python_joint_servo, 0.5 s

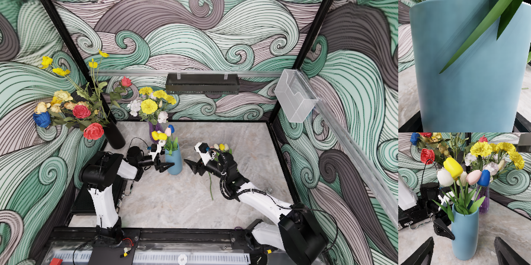R joints 36 71 35 29 -20 0, 288 -25 253, 56 82 -10, 82 -57 -2, 71. L joints -9 116 40 73 68 2, 357 88 127, 22 -98 -2, -98 -22 2, 87. Camera -128 -65 886, 66 1 -75, 1 -100 0
right.servo_j([0.621, 1.233, 0.610, 0.514, -0.350, -0.006])
right.gripper.move(0.071)
left.servo_j([-0.157, 2.021, 0.690, 1.269, 1.191, 0.031])
left.gripper.move(0.087)

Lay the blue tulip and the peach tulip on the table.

right.servo_j([0.617, 1.206, 0.605, 0.574, -0.358, 0.007])
right.gripper.move(0.072)
left.gripper.move(0.070)
